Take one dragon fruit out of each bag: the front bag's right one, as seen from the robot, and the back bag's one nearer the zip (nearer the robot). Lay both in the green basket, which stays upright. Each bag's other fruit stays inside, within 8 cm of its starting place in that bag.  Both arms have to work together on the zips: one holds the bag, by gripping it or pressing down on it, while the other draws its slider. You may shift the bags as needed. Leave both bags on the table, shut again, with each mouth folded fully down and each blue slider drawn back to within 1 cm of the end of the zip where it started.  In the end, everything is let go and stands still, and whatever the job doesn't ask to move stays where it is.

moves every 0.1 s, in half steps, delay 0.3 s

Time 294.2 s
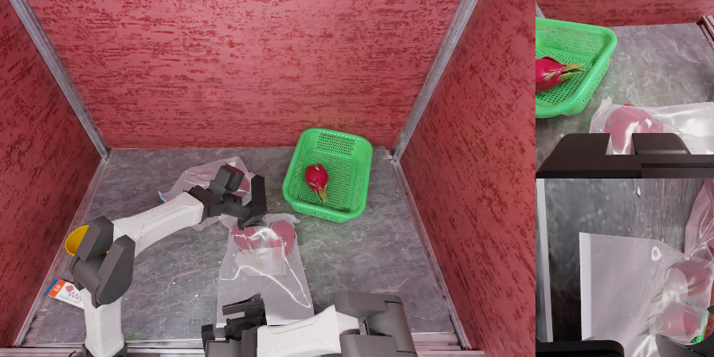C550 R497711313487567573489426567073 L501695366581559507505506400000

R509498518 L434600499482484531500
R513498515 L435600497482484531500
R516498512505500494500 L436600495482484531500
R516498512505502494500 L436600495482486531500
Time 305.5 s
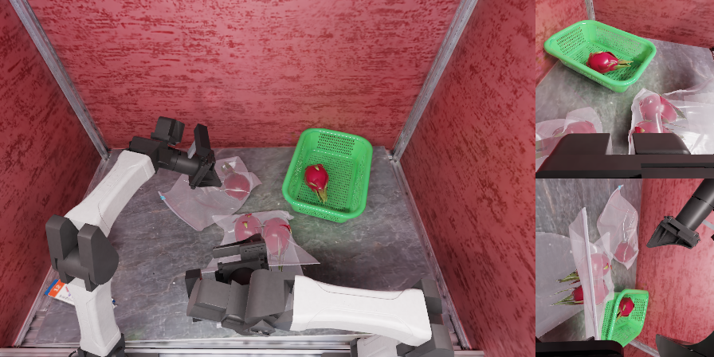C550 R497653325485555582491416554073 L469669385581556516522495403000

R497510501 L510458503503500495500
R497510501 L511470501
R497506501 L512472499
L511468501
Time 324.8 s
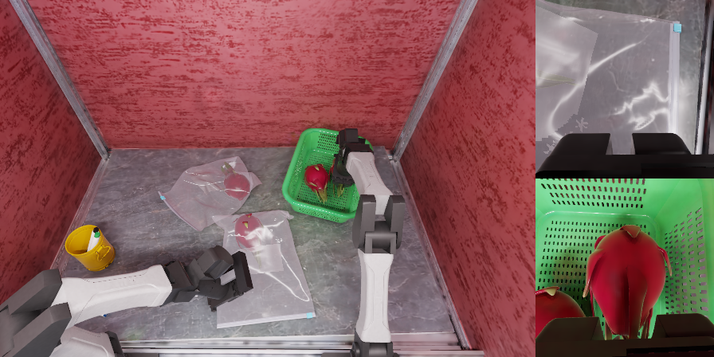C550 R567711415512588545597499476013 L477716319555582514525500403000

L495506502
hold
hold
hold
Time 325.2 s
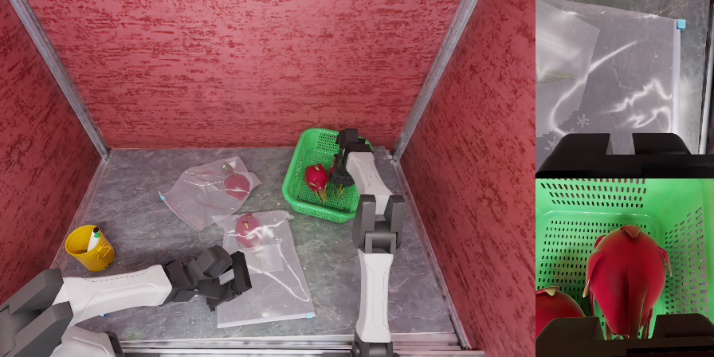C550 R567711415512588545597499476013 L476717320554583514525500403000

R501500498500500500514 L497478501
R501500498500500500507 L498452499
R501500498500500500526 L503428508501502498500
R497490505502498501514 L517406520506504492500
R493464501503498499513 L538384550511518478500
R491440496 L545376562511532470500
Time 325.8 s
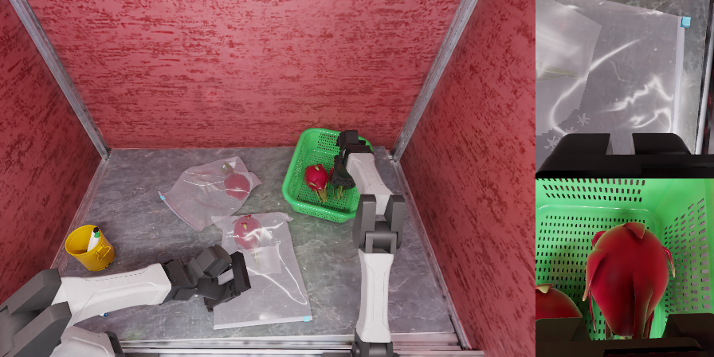C550 R567713414512589544597499475027 L473717318550586511525498403000

R489406495510498498500 L546384569508542466500
R489376499519498498500 L547396563507550468500
R489356495531498495500 L549422549505550471500
R489336495541500493500 L549440540504546473500
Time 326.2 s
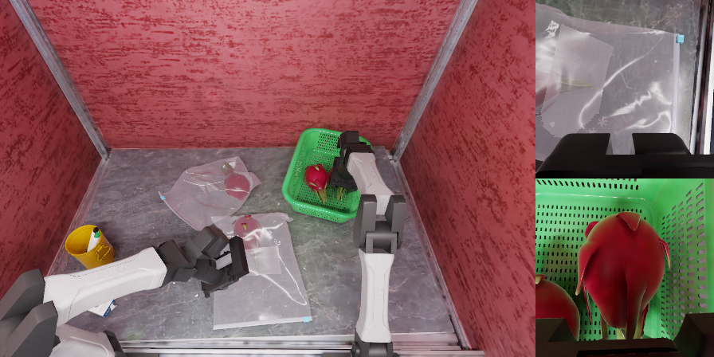C550 R568713411512591539597498475040 L474705325554584508520497402000

R487336485544500493500 L548448533503542475500
R480364463536496491500 L561464539506542474500
R474396445529494492500 L575476548506542474500
R475426447520494492500 L567484540504536478500
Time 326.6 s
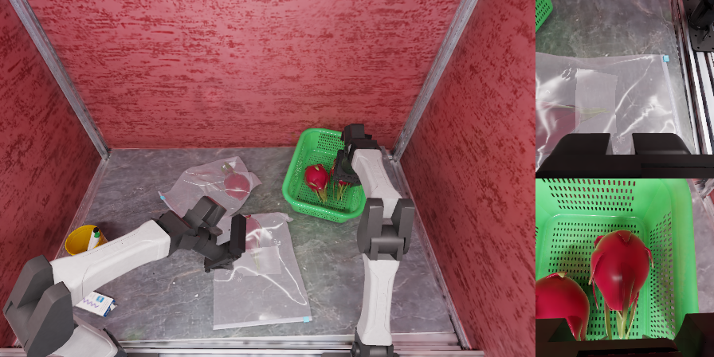C550 R568698409513587548597500475040 L479696334562578495499494400000

R474448440512492495500 L567496535504534478500
R474460431507488495500 L573502534504532478500
R470466421504486496500 L578506536504532478500
R467464421506482496500 L556498523504524482500
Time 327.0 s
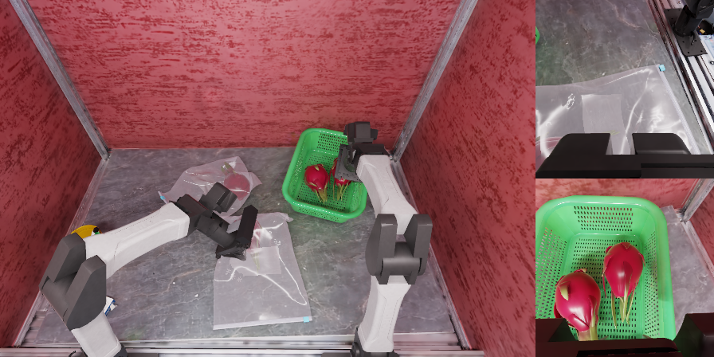C550 R565685402514579559597500476040 L487698341567572482481494402000

R466464421505482498500 L536482509504516487500
R465468418505480498500 L523470503505508489500
R471470446505484498500 L522466506507506490500
R469474445504482500500 L520472505506504492500
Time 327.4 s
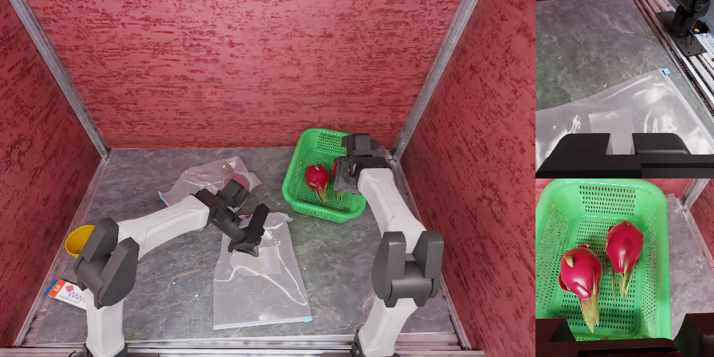C550 R562685388513581558598499480040 L495703345568568473468495405000

R467480435504482502500 L520472505506502492500
R462486414502480501500 L514476503503502495500
R467478439504482502500 L509484500
R469478440504482502500 L506488501
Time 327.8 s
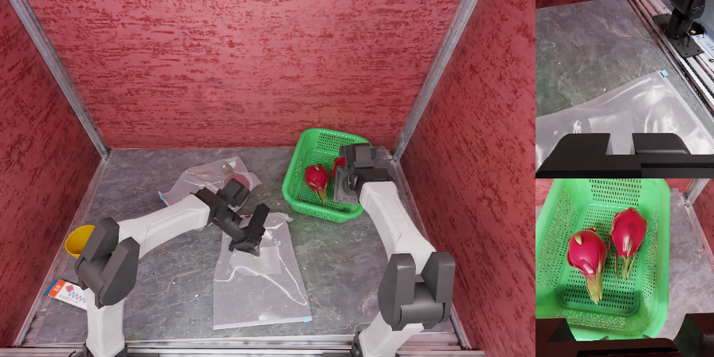C550 R559684376510581557599498486040 L496701346570566473466497406000

R468484433502482501500 L501496498
R465490413500480500500
R470486438502484501500
R472486439504484502500
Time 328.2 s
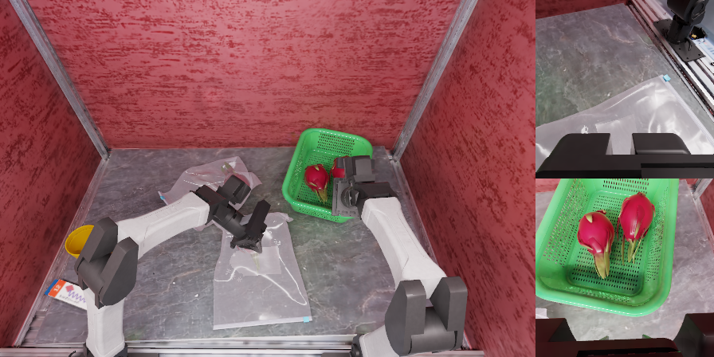C550 R556684367506582557600498491040 L497699347571565473465499406000

R471492432502482501500
R465496413497480501500
R473490442502484501500
R472494444504486502500
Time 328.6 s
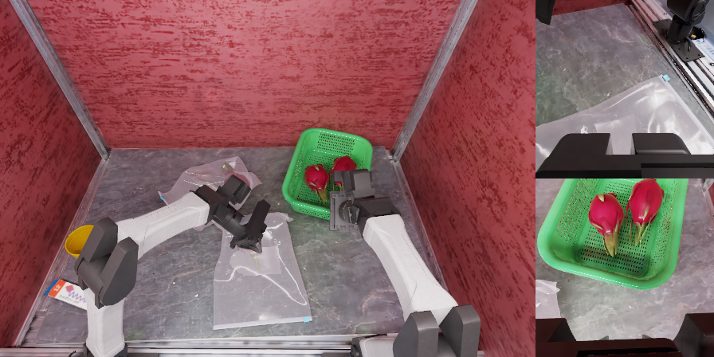C550 R553684356503583556600498497040 L497699346571565473465498406000

R470504434501484503500
R467508417499484502500
R466510419500490500500
R466514421501496498500
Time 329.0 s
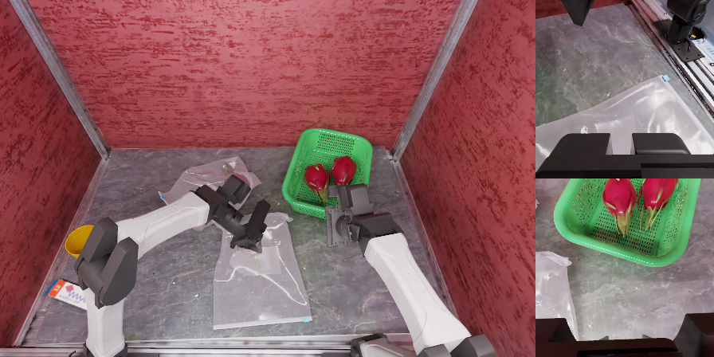C550 R548685344498584554600498506040 L497699346571565473465498406000

R471518423500502496500
R476524426501506494500
R479526429504510493500
R478528431504512493500
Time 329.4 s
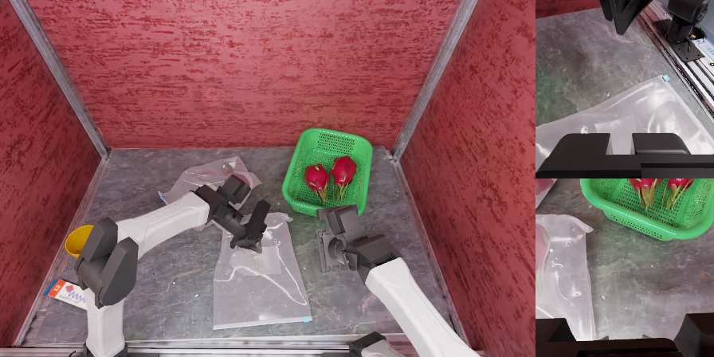C550 R542689329494586551599498515040 L497699346571565473465498406000

R489516459506514496500
R487516463508516497500
R484520452508514497500
R480528441506510496500
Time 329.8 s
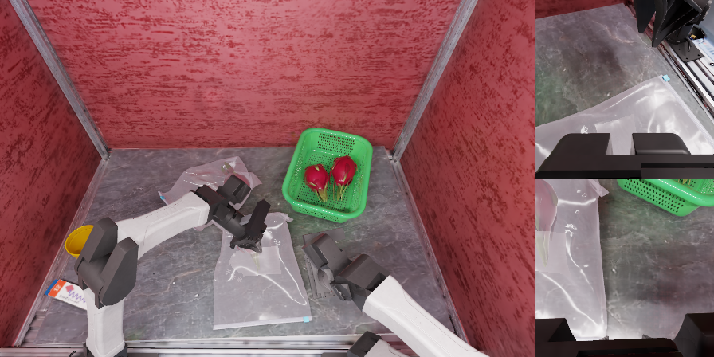C550 R538694318498587548598493517040 L497699346571565473465498406000

R485518462506514501500
R486514471508516502500
R486514473506512501500
R487516471504510500500
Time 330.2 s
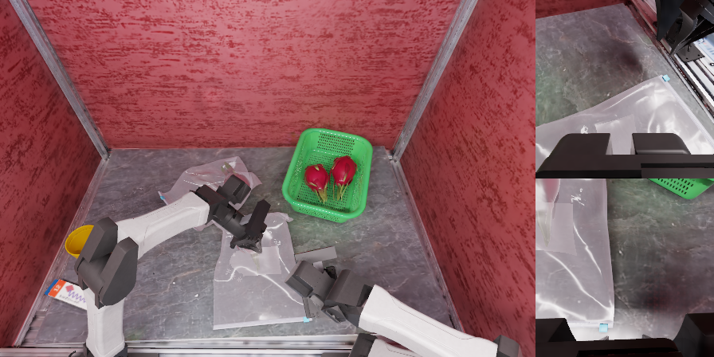C550 R534699309502588548598489516040 L497699346571565473465498406000

R491514478504510500500
R492510480504508500500
R495508484504506500500
R495506487504506502500
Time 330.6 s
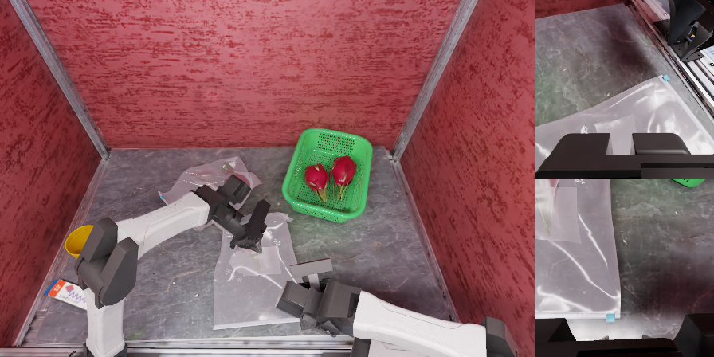C550 R532701304504587549598488513040 L497699346571565473465498406000

R495506487
R495506487
R495508487503502499500
R500504491
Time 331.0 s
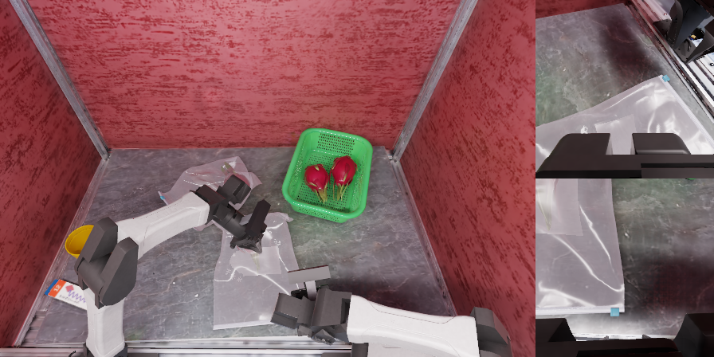C550 R531703301506587549599487511040 L497699346571565473465498406000

R502502496
hold
hold
hold
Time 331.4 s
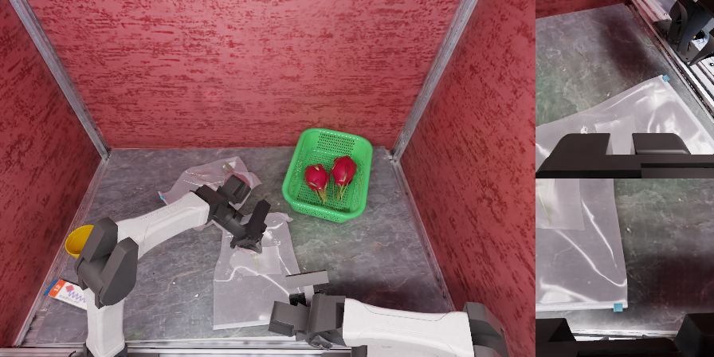C550 R530704299506587549599487510040 L497699346571565473465498406000

hold
hold
hold
hold
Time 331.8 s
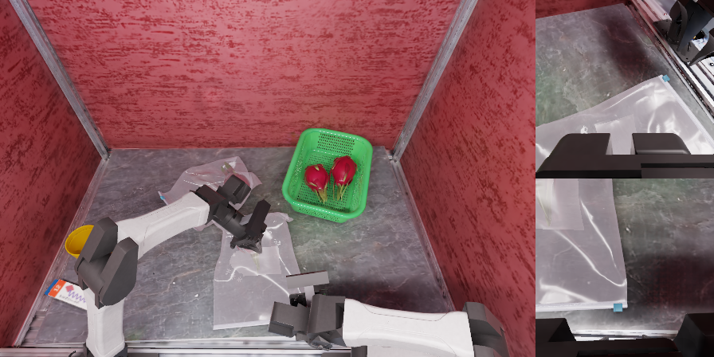C550 R530704299507587549599487509040 L497699346571565473465498406000

hold
hold
R493522510500502500500
R487540518500506500500
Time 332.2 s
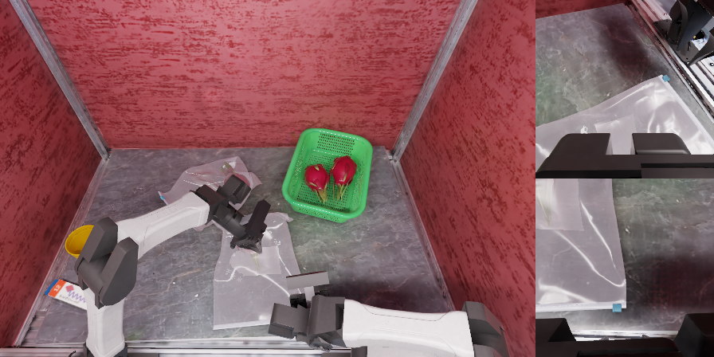C550 R530704299507586550599487509040 L497699346571565473465498406000

R484548523499508497500
R493538519499506497500
R497532519
R500528518
R503524517
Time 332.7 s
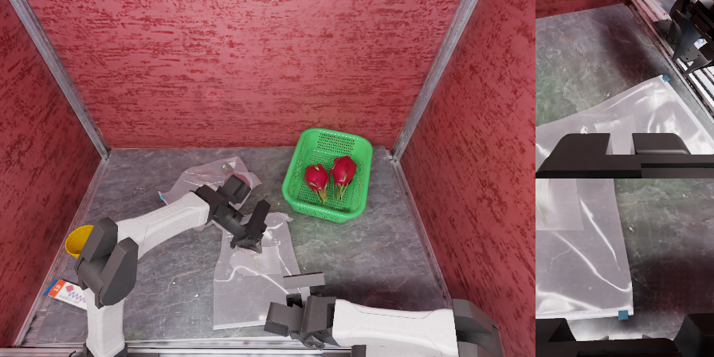C550 R528710301508586550599488506040 L497699346571565473465498406000

R504516511498496495500
R502514510497496496500
R499514511
R501518512
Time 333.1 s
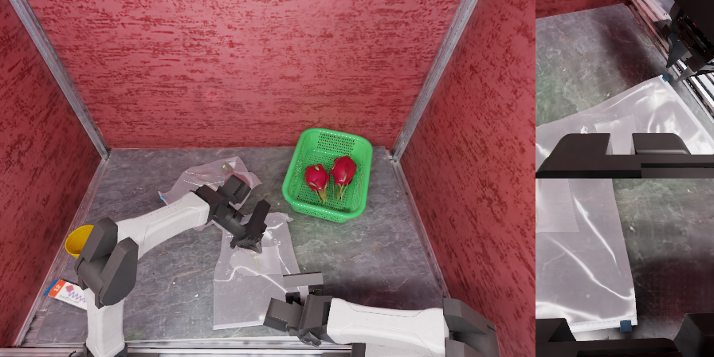C550 R527715303508586550599488504040 L497699346571565473465498406000

R501518512
R504518511
R503512508
R501508503
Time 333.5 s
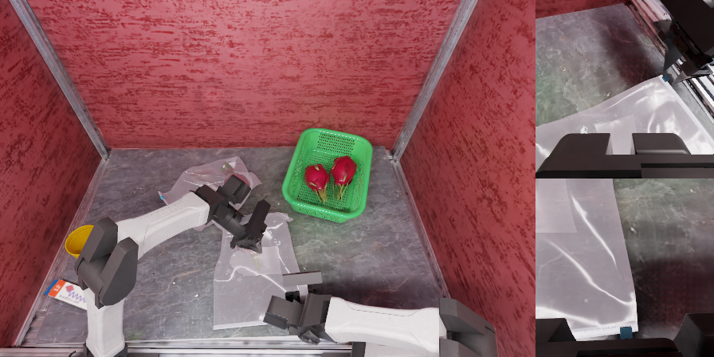C550 R528717305508586551599488505040 L497699346571565473465498406000

R497506501
R497504501
R497504501
R495504502
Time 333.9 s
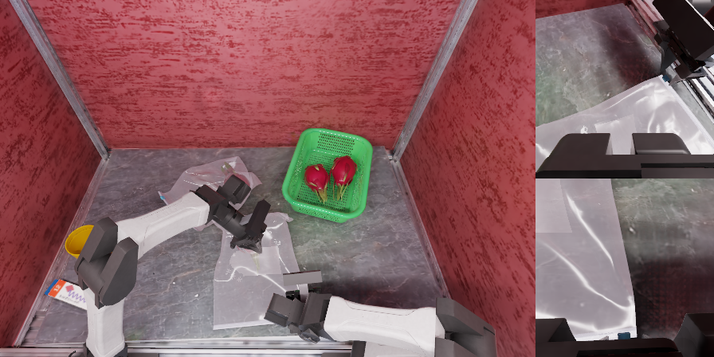C550 R528718306509586551599487505040 L497699346571565473465498406000

R497504501
hold
hold
hold
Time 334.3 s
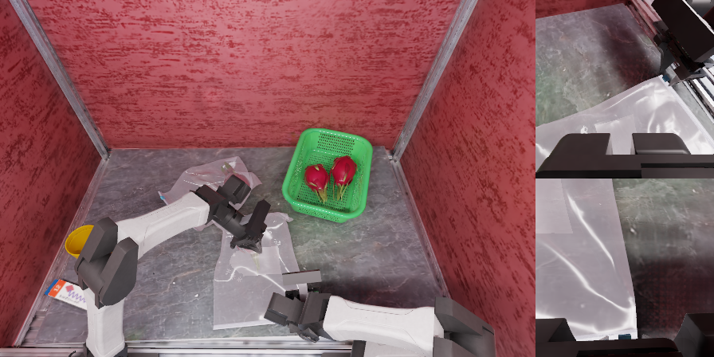C550 R528718306509586551599487506040 L497699346571565473465498406000

R498500499
R498496499
R498496499497502501460
R497496501497502501460
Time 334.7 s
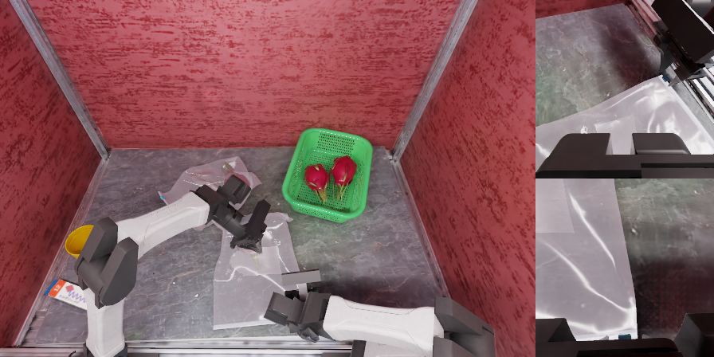C550 R528718306509586551599486507040 L497699346571565473465498406000

R497496501498502499476
R497496501500500500490
R496496500500500500490
R496496500500500500490
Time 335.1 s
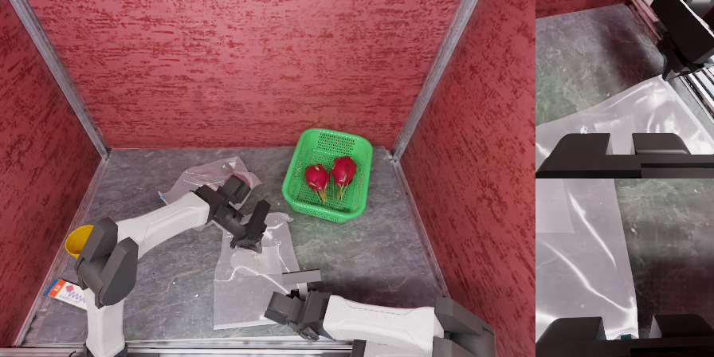C550 R528718306509586550599487506011 L497699346571565473465498406000

R496496500 L495518493
R496496500 L489534486
R497496501 L488546483
R497496501 L484546479
R495496502 L491538487
R495496502 L490540488
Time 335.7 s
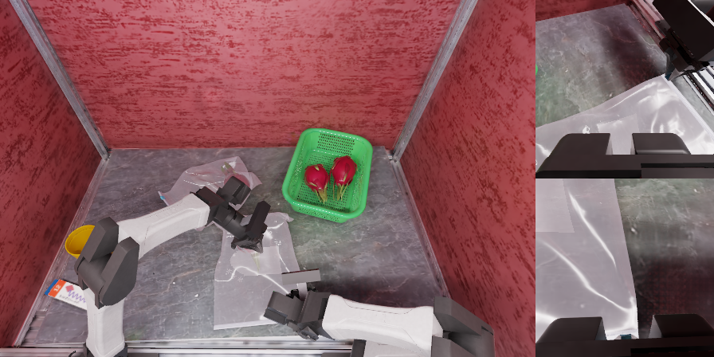C550 R528718306509586550599486506011 L497702347571565474465500406000

R496496503 L479550488
R497496501 L473558487
R497496501 L467562486495500506500
R496496503 L461568483493500510500
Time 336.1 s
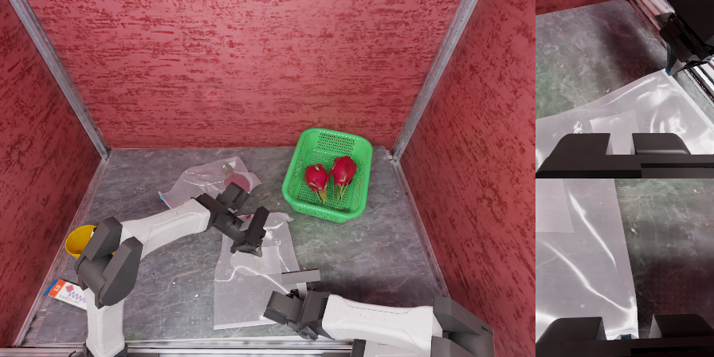C550 R528718306509586550599486506011 L497706346572564474465501406000

R496496503 L457574483494500513500
R495496502 L453578486493498514500
R495496502 L452580485492498516500
R496496503 L451584487493496519500
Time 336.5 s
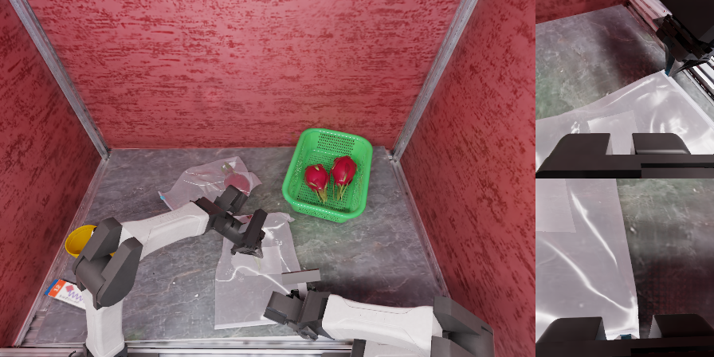C550 R528718306510586550599485506011 L498706346575561474464504407000

R496496503 L448588488492496521500
R496496503 L444592488491494522500
R496496503 L445592489492494525500
R496498503 L445592489491492527500
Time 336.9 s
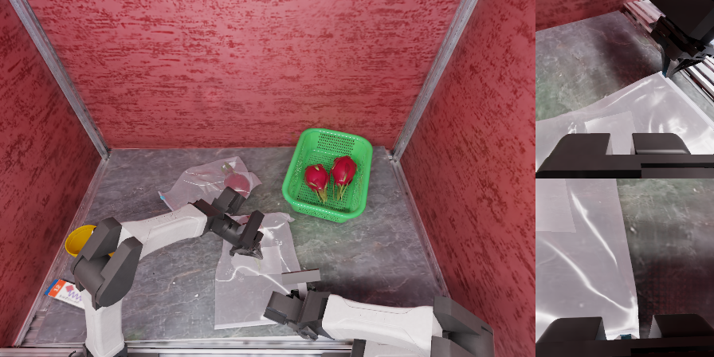C550 R528718306510586550599485506011 L498707345577558472462506408000

R496498503 L444592490492492530500
R496498503 L444590490490492529500
R496498503 L444590490492492530500
R497498501 L444590490492492530500
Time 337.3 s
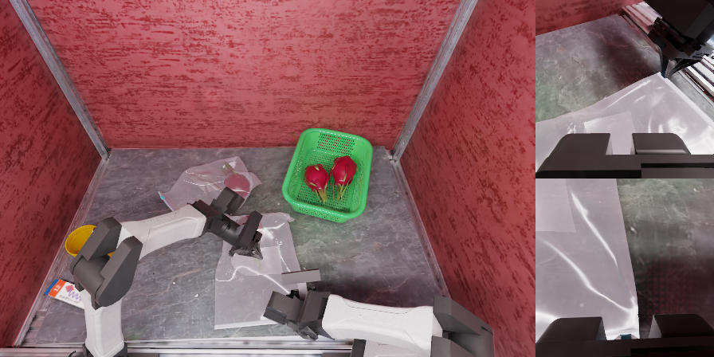C550 R528718306510586549599486506011 L498707345578556471461507408000

R497498501 L444590490492492530500
L444590490490490529500
L444590490490490529500
L444590490490490529500
L444590490492490530500
L446590491492490530500
L446590491492490530500
L446590491492490530500
L446590491492490530500
L446590491492490530500
R486488502 L446590491492490530500
R472478502 L446590491492490530500
R445480499 L446590491492492530500
R427492500 L447596490491492531500
R419500498 L447598490489492530500
R416502499 L447600490491492531500
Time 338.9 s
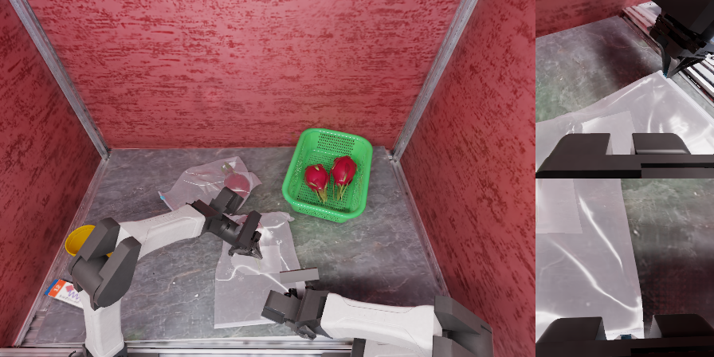C550 R526716306509587549599486506011 L498706345578556472461508408000

R415502501 L448600488490492533500
R415502501 L448600488490492533500
R415502501 L448600488490492533500
R415502501 L448600488490492533500
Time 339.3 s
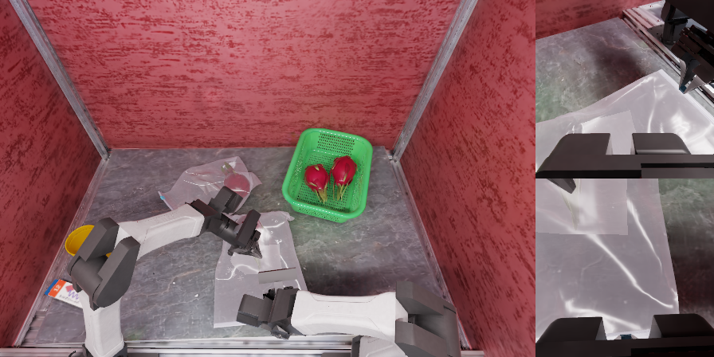C550 R512715305509587549599486506011 L497706345579555472461508408000

R415502501 L448600488490492533500
R417504501 L448602488490492533500
R420504500 L449602490490492533500
R420506500 L447602490490492533500
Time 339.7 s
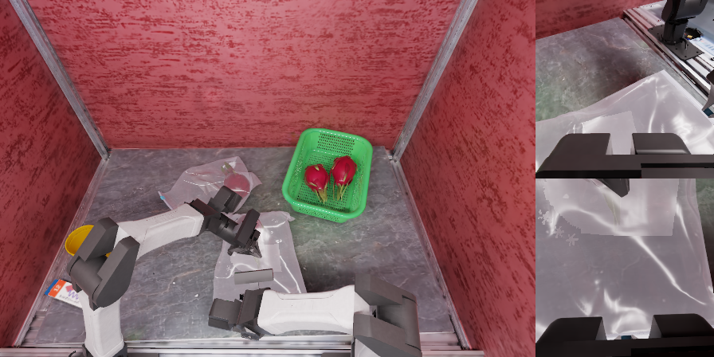C550 R498715305509587548599487505011 L497705346579555472462508408000

R422506500 L450602489490492533500
R429506499504496496491 L450602489492492534500
R449506499503496495491 L450602489492492534500
R461510498503496495491 L450604489492492534500
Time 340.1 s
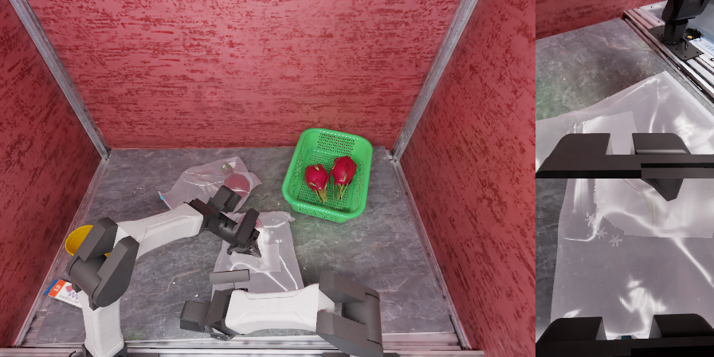C550 R483715305509587548599488504011 L497705346579555472462508408000

R470514497502494492491 L450604489492492534500
R475518497502494492491 L450604489490492533500
R488518496503494490491 L450604489490492533500
R491518496501494489491 L450604489490492533500
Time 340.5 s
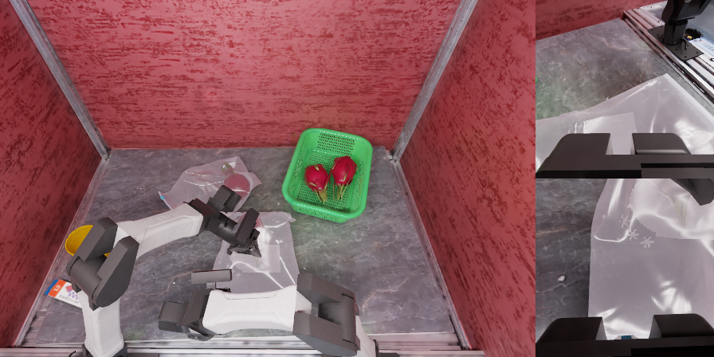C550 R473714305507587549599490503011 L497705346579554472462508408000

R494520495501496489491 L450604489490492533500
R494522495501496489491 L450604489490492533500
R494522495501494489490 L450604489490492533500
R494524495501494489491 L450604489490492533500
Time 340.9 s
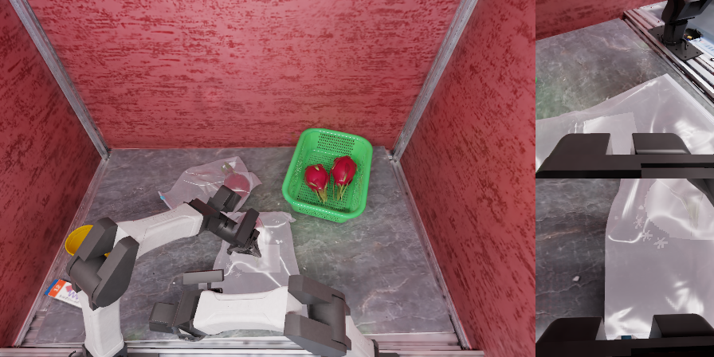C550 R468714305507587549600491503011 L497705346579554472462508408000

R495524493501494489491 L450604489490492533500
R497522492500494491491 L450602489490492533500
R498520490498494490491 L451602487490492533500
R501518489497494492491 L453602488491492531500
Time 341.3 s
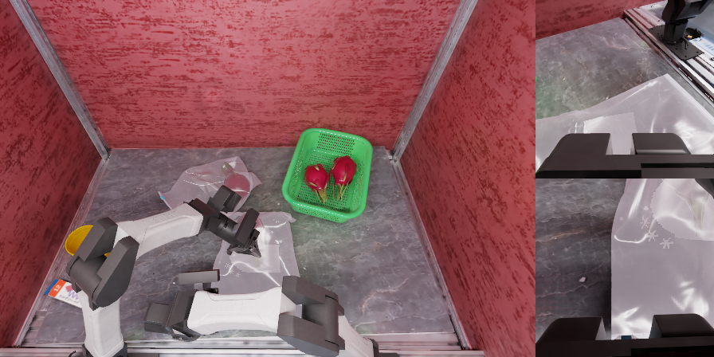C550 R466715305508586550599490502011 L497705346579555472462508408000

R501518489499492493491 L453602488491492531500
R501518489499492493491 L451602487491492531500
R501518489499492493491 L451602487491492531500
R501516489497494492491 L451602487491492531500
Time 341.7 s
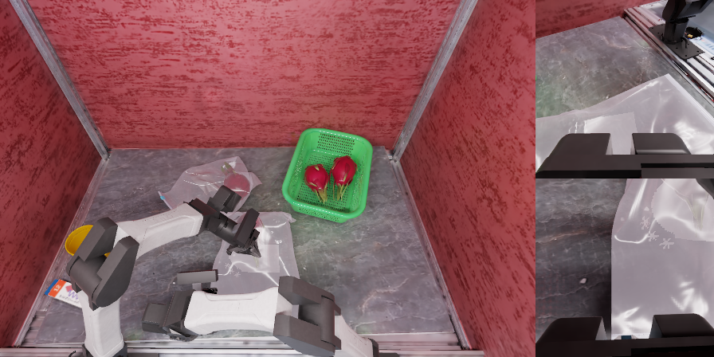C550 R466715306509586550599489502011 L497705346579555472462508408000

R503514490496494494491 L453600488491492531500
R503508490496494496491 L453598488491492531500
R503504490496496498491 L454596489491492531500
R503504490496496498491 L454596489491492531500
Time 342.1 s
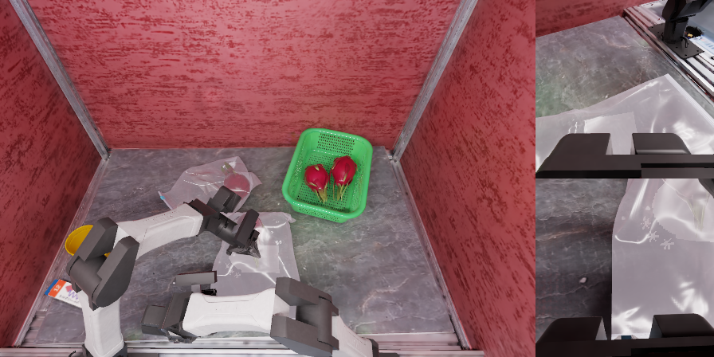C550 R465717305510585551599487502011 L496706346578555472462508408000

R504504493 L454596489491492531500
R503506495 L454596489491492531500
R502508496498500499491 L454596489491492531500
R501510498500502500509 L453596490491492531500
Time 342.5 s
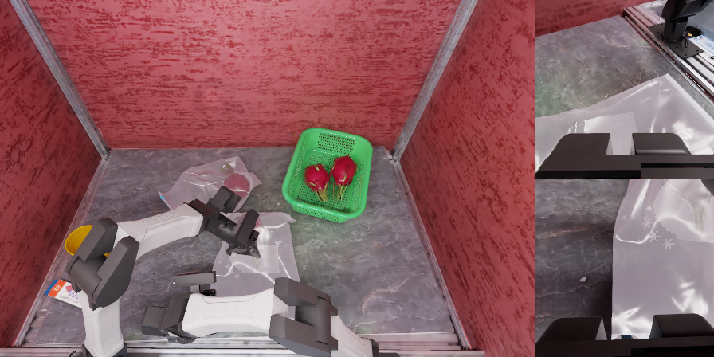C550 R465717305510585551599486504011 L496706346578556472462507408000

R500510500 L453596490491492531500
R500510500500502500518 L466570492491492531500
R500510500500502500517 L479542497492492530500
R504508502500504500507 L496510504494494526500
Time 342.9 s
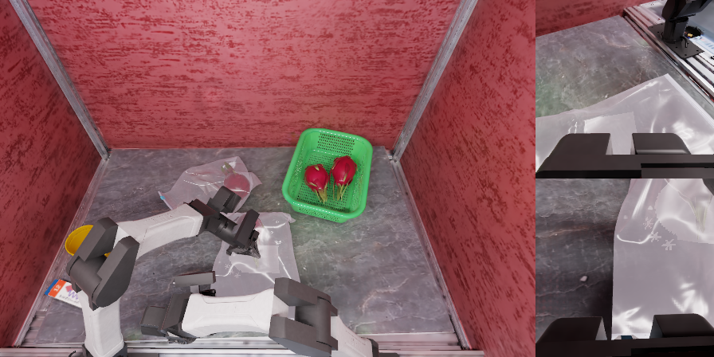C550 R465717305510585551599486505011 L496706346578556472462507408000

R509508509500508500500 L506498510498494517500
R509486500500510500500 L509478513503496508500
R507464486500510500500 L504470506499496506500
R520436481502508501506 L500460504
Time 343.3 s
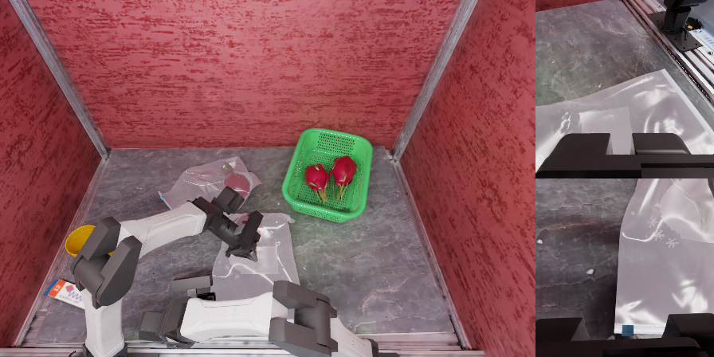C550 R464717303508585551599487508026 L494707344572563472463500407000

R531420477502508505506 L503450508
R562404488503508508508 L481436520502500501514
R580388501503508513505 L459426529503500499509
R569418505502508510500 L447428543509500495521
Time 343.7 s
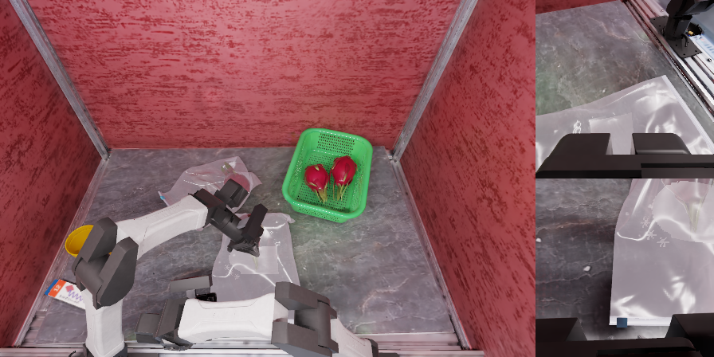C550 R468712300512585551598481508032 L495700345570565471465497406000

R546462507503506504500 L439434557511500492509
R528500507502506496500 L439438552511502492509
R528512507501506494500 L460452540512504490500
R525508508501508494500 L470464534510506489514
